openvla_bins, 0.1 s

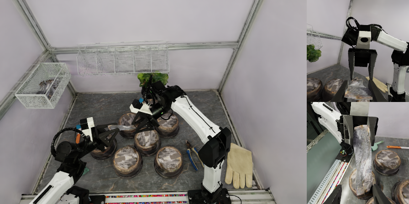R -75 107 679, -80 60 6, -36 -56 74, 49. L -159 109 650, 84 -53 8, 39 51 -77, 32. Camera 893, -2 -65 -76

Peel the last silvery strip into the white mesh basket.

128 128 128 128 128 128 138 128 128 128 127 129 129 0
